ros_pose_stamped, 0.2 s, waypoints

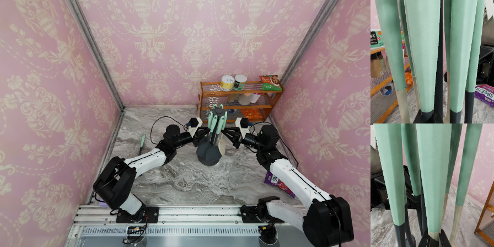R 306 -115 286, 49 87 -6, 87 -49 2, 11. L 317 -38 280, 38 -92 4, -92 -38 -3, 11. Camera -125 67 877, 63 0 -78, 0 -100 -1
right_pose: {position: {x: 0.3062, y: -0.1154, z: 0.2863}, orientation: {x: -0.626, y: -0.373, z: -0.596, w: 0.338}}
right_gripper: {position: 0.0106}
left_pose: {position: {x: 0.3173, y: -0.0376, z: 0.2799}, orientation: {x: 0.571, y: -0.393, z: 0.604, w: 0.392}}
left_gripper: {position: 0.0107}

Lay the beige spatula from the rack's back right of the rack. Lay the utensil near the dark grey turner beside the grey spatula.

right_pose: {position: {x: 0.3041, y: -0.1178, z: 0.2801}, orientation: {x: -0.634, y: -0.363, z: -0.596, w: 0.334}}
right_gripper: {position: 0.0000}
left_pose: {position: {x: 0.3056, y: -0.0141, z: 0.2941}, orientation: {x: 0.566, y: -0.399, z: 0.601, w: 0.399}}
left_gripper: {position: 0.0000}
